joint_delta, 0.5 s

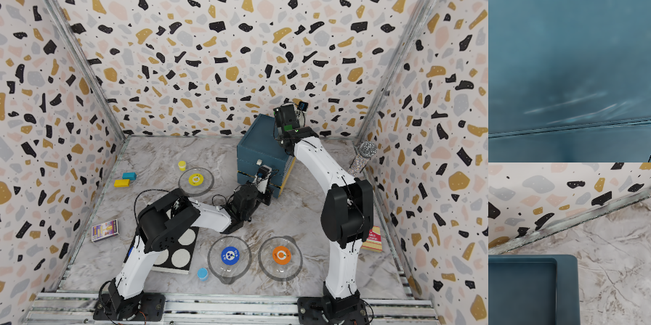R joints 19 114 105 -36 34 28, 530 -224 235, 74 -35 -58, -42 -91 1, 14. L joints -54 127 69 50 -20 -3, 407 -125 120, 85 -51 -13, -52 -86 1, 0. Camera -139 -43 866, 64 1 -77, 2 -100 0

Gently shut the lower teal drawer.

R501507506491504505486 L484461409547455486536
